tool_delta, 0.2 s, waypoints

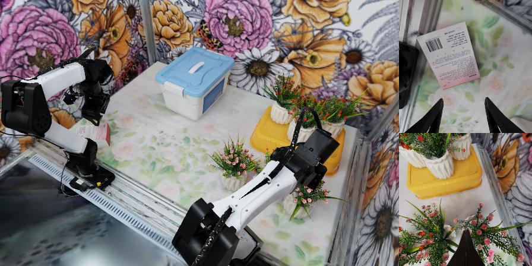R 308 617 438, 45 72 53, 76 1 -65, 0. L -398 693 738, -14 99 9, 12 -7 99, 65. Camera 810, 0 73 69, 100 0 0

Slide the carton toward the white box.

R500500500500500500500 L522482514514503474501
